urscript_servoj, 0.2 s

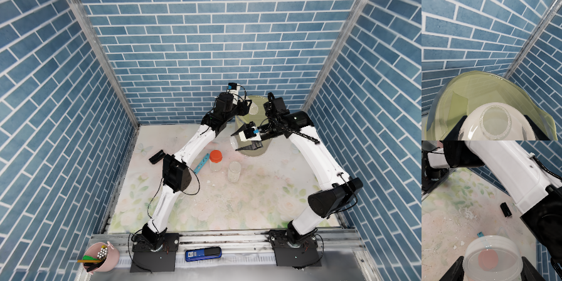R joints 22 95 109 -72 -56 -85, 286 -50 367, -1 89 -46, 85 25 47, 56. L joints -37 136 141 -14 7 -24, 536 -122 363, 72 -68 -15, -58 -70 42, 55. Camera -137 54 903, 63 0 -78, -2 -100 -1
servoj([0.3821, 1.6600, 1.9024, -1.2498, -0.9858, -1.4831]) # right
rq_move(103) # right
servoj([-0.6395, 2.3649, 2.4681, -0.2445, 0.1147, -0.4254]) # left
rq_move(106) # left

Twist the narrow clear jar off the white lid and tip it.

rq_move(216) # right
servoj([-0.6425, 2.3700, 2.4699, -0.2488, 0.1267, -0.4185]) # left
rq_move(218) # left
